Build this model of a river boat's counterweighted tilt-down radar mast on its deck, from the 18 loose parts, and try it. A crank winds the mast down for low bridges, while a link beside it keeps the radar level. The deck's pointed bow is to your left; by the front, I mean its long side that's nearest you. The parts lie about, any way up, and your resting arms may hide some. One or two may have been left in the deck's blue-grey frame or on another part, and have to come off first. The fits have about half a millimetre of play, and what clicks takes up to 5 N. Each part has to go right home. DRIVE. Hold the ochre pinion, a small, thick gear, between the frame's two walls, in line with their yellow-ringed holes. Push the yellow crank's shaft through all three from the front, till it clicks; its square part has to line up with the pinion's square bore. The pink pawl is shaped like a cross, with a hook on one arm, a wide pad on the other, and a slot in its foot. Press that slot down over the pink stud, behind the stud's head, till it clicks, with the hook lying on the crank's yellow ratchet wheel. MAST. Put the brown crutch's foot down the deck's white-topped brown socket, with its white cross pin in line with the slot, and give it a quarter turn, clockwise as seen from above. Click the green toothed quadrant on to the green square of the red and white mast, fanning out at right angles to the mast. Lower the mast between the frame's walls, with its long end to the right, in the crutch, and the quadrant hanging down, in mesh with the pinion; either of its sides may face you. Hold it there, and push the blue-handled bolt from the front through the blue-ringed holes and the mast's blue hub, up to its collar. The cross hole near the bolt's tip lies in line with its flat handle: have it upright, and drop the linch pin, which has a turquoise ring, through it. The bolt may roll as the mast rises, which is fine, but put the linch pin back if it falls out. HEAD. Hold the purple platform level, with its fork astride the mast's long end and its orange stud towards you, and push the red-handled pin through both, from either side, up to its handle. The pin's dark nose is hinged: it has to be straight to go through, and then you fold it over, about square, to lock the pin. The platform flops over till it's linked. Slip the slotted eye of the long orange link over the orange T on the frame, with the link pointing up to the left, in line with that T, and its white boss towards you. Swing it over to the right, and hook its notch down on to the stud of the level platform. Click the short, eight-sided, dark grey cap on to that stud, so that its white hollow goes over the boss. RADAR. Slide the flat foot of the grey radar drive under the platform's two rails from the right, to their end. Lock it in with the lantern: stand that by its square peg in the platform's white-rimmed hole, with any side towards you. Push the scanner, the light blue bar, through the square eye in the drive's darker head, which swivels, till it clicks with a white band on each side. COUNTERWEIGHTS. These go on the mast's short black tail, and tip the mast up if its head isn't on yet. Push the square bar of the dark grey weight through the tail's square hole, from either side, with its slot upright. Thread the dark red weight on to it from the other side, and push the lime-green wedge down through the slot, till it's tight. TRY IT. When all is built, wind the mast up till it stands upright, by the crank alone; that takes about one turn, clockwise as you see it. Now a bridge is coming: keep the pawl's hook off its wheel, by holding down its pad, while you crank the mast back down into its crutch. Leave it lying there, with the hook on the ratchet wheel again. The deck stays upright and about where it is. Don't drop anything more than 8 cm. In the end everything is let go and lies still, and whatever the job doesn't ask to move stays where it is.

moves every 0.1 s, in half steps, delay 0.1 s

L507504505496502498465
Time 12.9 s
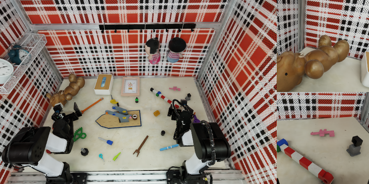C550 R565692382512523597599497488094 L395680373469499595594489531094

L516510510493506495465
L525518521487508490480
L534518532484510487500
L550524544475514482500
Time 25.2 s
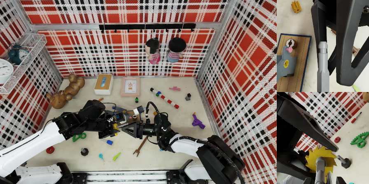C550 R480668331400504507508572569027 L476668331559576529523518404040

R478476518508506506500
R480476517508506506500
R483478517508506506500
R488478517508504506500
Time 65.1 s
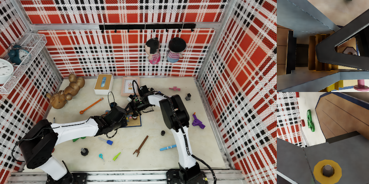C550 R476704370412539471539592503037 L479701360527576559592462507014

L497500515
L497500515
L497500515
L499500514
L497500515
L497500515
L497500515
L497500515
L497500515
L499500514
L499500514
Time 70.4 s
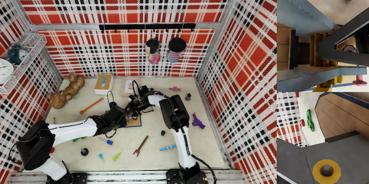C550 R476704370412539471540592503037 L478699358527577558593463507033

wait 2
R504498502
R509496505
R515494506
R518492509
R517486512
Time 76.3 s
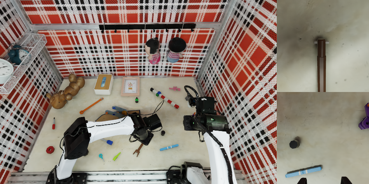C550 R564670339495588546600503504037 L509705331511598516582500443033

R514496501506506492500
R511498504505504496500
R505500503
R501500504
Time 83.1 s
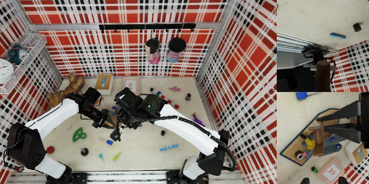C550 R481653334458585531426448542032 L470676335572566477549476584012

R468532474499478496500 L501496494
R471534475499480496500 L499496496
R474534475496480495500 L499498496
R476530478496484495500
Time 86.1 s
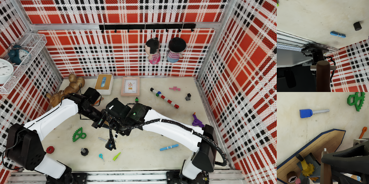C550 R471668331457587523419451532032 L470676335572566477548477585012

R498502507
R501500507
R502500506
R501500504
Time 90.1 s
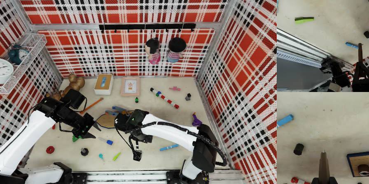C550 R512685325525594522405519524012 L452663318549587497560469574033

R631444539503480456490 L413542502581510576500
R571432563509494498490 L467544532581528563500
R496422586522506542490 L531548550565540547500
R441418598532512567490 L579546554555546532500
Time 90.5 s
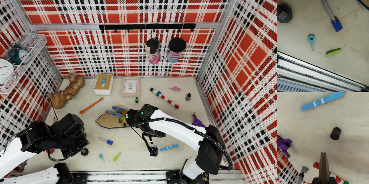C550 R529678332538589525408533522012 L442670309520595525581470550033

R410416601537510579490 L616544552546548521500
R398414600536508584490 L638550547541550518500
R398400600538502583490 L652552548541546515500
R404384600539500582490 L660554552546542511500
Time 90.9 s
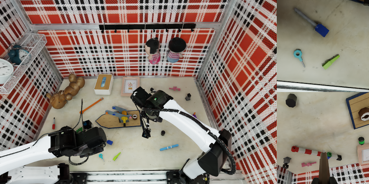C550 R516663352502590544407486534012 L460682312514592537596479517033

R407364598542496579490 L660552570553528508500
R413352598544494578490 L658548587559516505500
R418354599540490570490 L644546614568498503500
R419362603537486566490 L638536632574488498500
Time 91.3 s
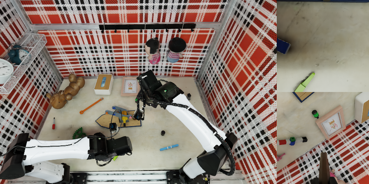C550 R506645366475576560418450529012 L479694319511586550599487501033

R420428601516484547490 L620528642576478494500
R422488594496482532490 L603528643575472493500
R435572562469482510490 L572526627565472493500
R449626532451484497490 L546524612556474495500
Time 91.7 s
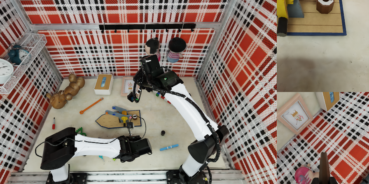C550 R495636384457565563430432523012 L497707338503566575599489506033

R467656491434496490490 L525514580541480497500
R478664467424508487490 L519506560532486497500
R490648451418536495490 L510496541523490499500
R499634446413560502490 L507492530516494500500
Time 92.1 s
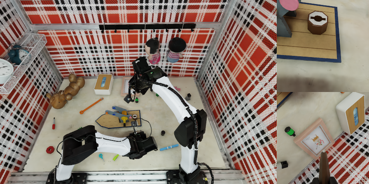C550 R492662385465585539427449545012 L501711346499556583598486511033

R503618438413584505490 L502492524513494503500
R503608435413596502490 L500494518511496504500
R499598436419600500490 L498496517511496504500
R497590437423600499490 L497498518511496504500
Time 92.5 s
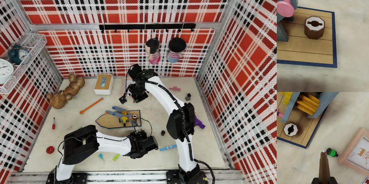C550 R494679380476596516455475586012 L501710347499554584598485511033

R497576446442580499490 L497500515508496504500
R493564454456560500490 L499500511505496503500
R492548465472536500490 L501498504
R491542471480520501490
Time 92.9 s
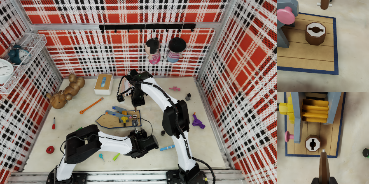C550 R495688376481598504487494599012 L501709349497551586598486512033

R489532478486510502490 L497502497
R489526478488504502490 L497504497
R488518479488502502490 L497504497
R489518478488500502490 L497504497
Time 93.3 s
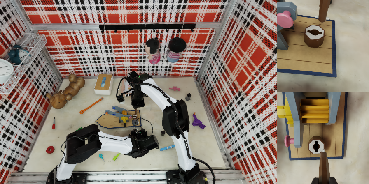C550 R495690376481598503491495599012 L501709349497551586598486512033

R491518476488500502490 L497504497
R491518476488500502490 L497504497
R493518480490500500490
R494512487493500501490
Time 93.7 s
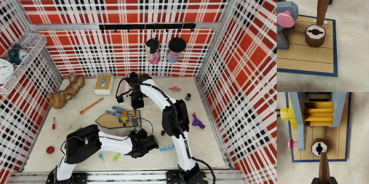C550 R494691374481598501491498600012 L501709349496551586598486512033

R498506494
R500504497
hold
hold
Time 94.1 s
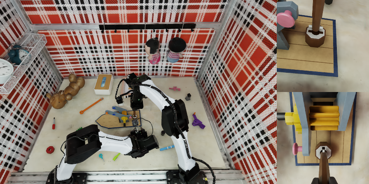C550 R493692373480598498491500600012 L501709349496551586598487512033

hold
R503504500
R501508502
R501506502
hold
R500500503
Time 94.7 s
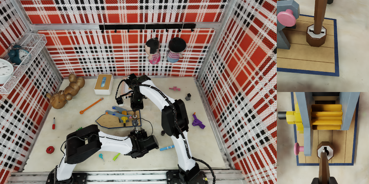C550 R493693373480598497491501600012 L501710349496551586598487512033

R501500504
R501500504
R499498506
R501500504
R500500503
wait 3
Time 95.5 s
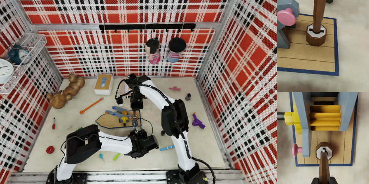C550 R493693373480598498491500600012 L501710349496551586598487512033

hold
R503500500
R504500502
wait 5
R501500502
R501502502
R501504502502498499490
R500504500
R500506500
R501506502
R503504503
R503504503
R503504500
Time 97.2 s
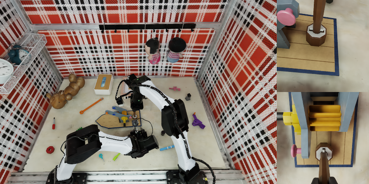C550 R493694373480598498491500600012 L501710349496551586598487512033

R501506502
R503506500
R503506500
R503506500
hold
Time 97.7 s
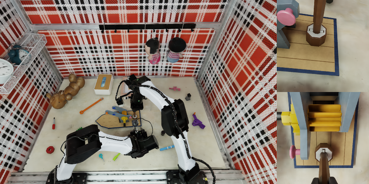C550 R493695373480598498491500600012 L501710349496551586598487512033

hold
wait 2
R501502502
R501504502
R501508502
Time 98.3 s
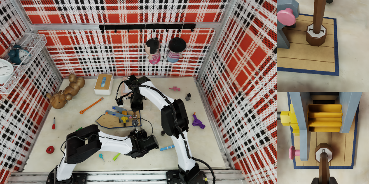C550 R493695373480598498490500600012 L501710349496551586598487512033

R500514500
R501514502
R501512502
R500504503
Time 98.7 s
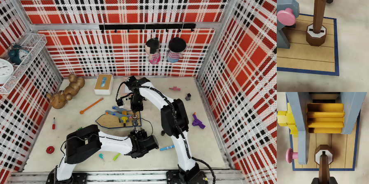C550 R493698373480598498490500599012 L501710349496551586598487512033

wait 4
R501502502
hold
hold
hold
R500512500
R500512500
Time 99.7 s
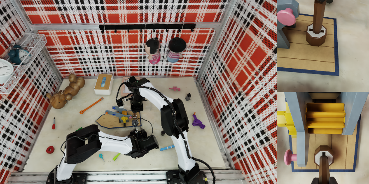C550 R493699373480598498490500599012 L501710349496551586598487512033

R501510502
R503508500
R503508500
R500506500
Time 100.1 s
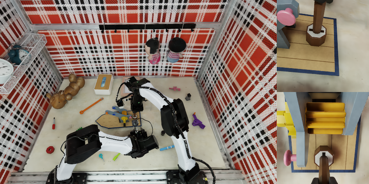C550 R493699373480598498490500599012 L501710349496551586598487512033

R500506500499500498490
R500504500
R501504502
R500504500
hold
R500504500
R500500500
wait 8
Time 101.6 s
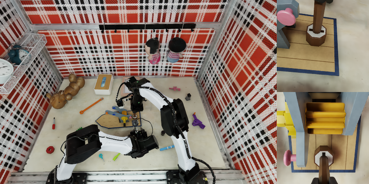C550 R493699373480598498490500599012 L501710349496551586598487512033

R501500502501516502490
R500500503501534502490
R500500500500548500490
R502498499500556500490
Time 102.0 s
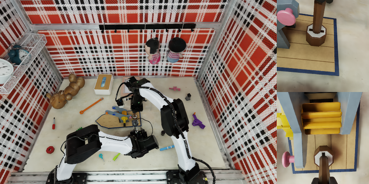C550 R493699373480598499497501600012 L501710349496551586598487512033

R502496499500560500490
R503494497500560500490
R503492497501562502490
R503492497501562502490
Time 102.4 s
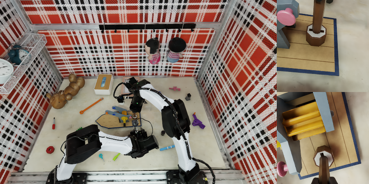C550 R493699374481598504527501596012 L501710349496551586598487512033

R503492497503564500490
R503492497502564499490
R503492497503564500490
R503492497501564502490
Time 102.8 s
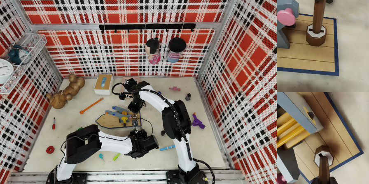C550 R494699374484598509554501584012 L501710349496551586598487512033

R503490497501564502490
R503490497501564502490
R505490496501562502490
R503490495504562502490
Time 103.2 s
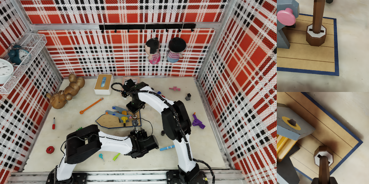C550 R494699374487598512573501568012 L501710349496551586598487512033

R503490495504562502490
R503490495504564502490
R503490495503564503490
R505490496503564503490
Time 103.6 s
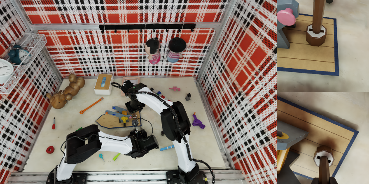C550 R494699374492598516589500545012 L501710349496551586598487512033

R503490495501564502490
R502490496501562502490
R502490496501546502490
R502490496501530502490
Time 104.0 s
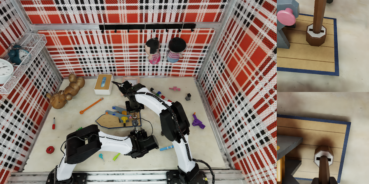C550 R495699374497598518598500518012 L501710349496551586598487512033

R502490496503516500490
R499490496503508500490
R497490497
R499490496
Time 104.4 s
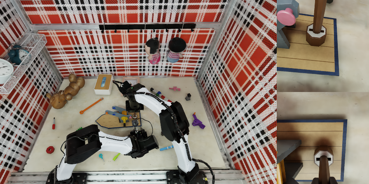C550 R495699374498598518600500509012 L501710349496551586598487512033

R499490496
R499492498
R499492498
R499492498
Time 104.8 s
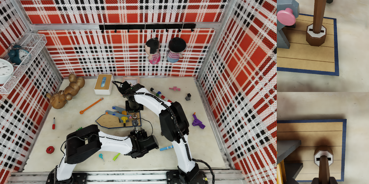C550 R495699374499598519600500508012 L501710349496551586598487512033

R499492498
R499492498501500502520
R499492498501500502520
R499492498501500502517
R498490504
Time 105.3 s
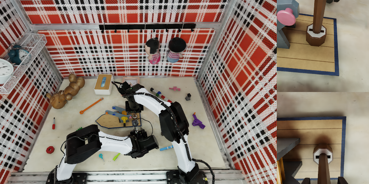C550 R495699373500598518600499508031 L501710349496551586598487512033

R499492506
R499494506
R501496504
R501498504
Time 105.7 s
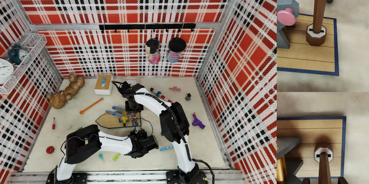C550 R495698373499598519600499508031 L501710349496551586598487512033

R501500504
hold
hold
hold
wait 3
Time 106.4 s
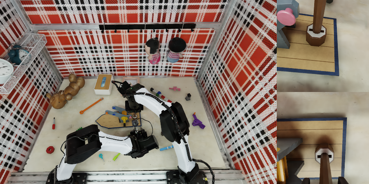C550 R495697373499598519600500508031 L501710349496551586598487512033

hold
R500498497
R500494497
R500490497
R500486497
R500486497
R500486500
R500488500
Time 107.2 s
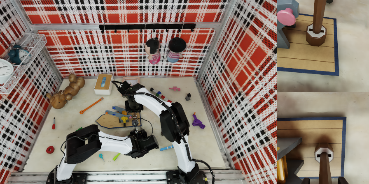C550 R495697373499598519600500508031 L501710349496551586598487512033

R500488500
R498488501
R498488501
R498490501
R500494500
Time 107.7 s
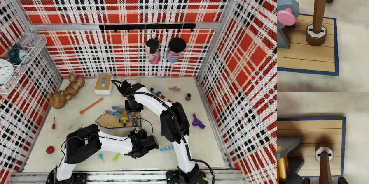C550 R495696373499598519600500508031 L501710349496551586598487512033

hold
hold
hold
hold
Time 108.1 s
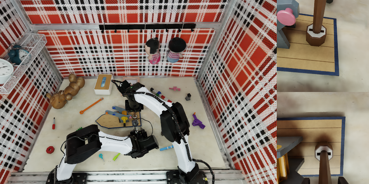C550 R495695373499598519600500508031 L501710349496551586598487512033

hold
R500494500
R500490500
R499482498
R500476497
R501474494
R505474493
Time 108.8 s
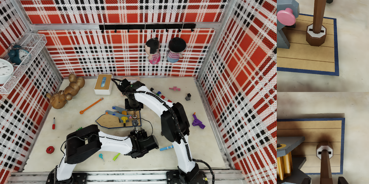C550 R494692373498598520600500508031 L501710349496551586598487512033

R504476492
R504476492
R505476493
R509478495
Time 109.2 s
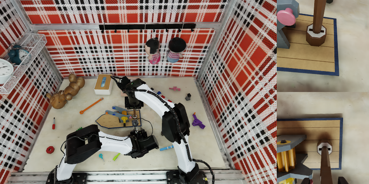C550 R495688373498598520600501508031 L501710349496551586598487512033

R509478495497500500500
R509480495498500501500
R508478494498498504500
R506476495
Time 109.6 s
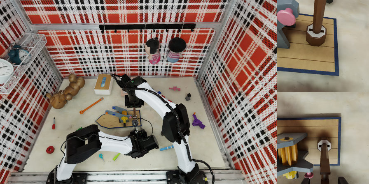C550 R495683373497598521600501508031 L501710349496551586598487512033

R506472495501496507500 L490486500496498498508
R505470496501494507500 L478472502492498496508
R506464492502492509500 L446450501480492491505
R508460491500492510500 L418428501469486487500
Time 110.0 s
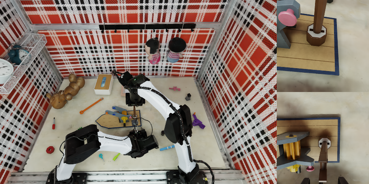C550 R496678372494597522600504508031 L500708349497553585598486513040

R511444488503488513500 L383426493455478483500
R513426484506486516500 L363438479445474481500
R521392472509480524500 L347470453431470479500
R525368461513476528500 L340494433422466479500
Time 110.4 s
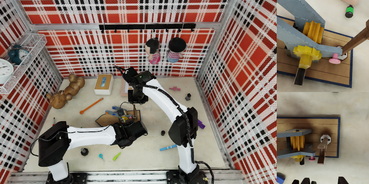C550 R498666371485595526598513512031 L481692350496570572592475530041

R533354446517470530500 L350520414412458472500
R536354434520468530500 L363534401407450466500
R541364421520464527500 L396552399402442457500
R543374415522464526500 L423562401398438449500
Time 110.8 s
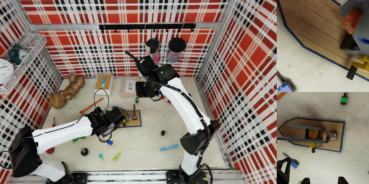C550 R506639362465587536593527525031 L458692343496592539576477561041

R547386409524464522500 L461564418407440447500
R550394404527466520500 L490558435417444447500
R556402399532470517500 L515544456439458455500
R561408398536472515500 L524540472452470464500
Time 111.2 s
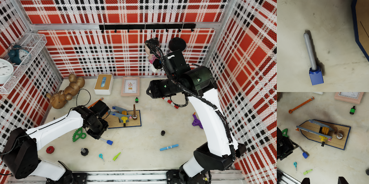C550 R517618347450574545585532541031 L450701336513599503548491587041

R573422400542484507500 L523524481470482476500
R581432409545494501500 L518510487482490484500
R599474438537518485500 L513504487488494489500
R617512468525538474500 L505504488489496493500
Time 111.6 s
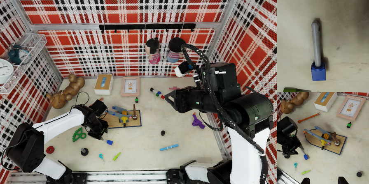C550 R533603327447556564584524548031 L453704335522598495542495591041

R619564518503552463500 L503504487492496496500
R622594560488562458500 L501504489492496496500
R600618586477550460500 L500504490493498498500
R585620596479540463500 L499502493494498499500
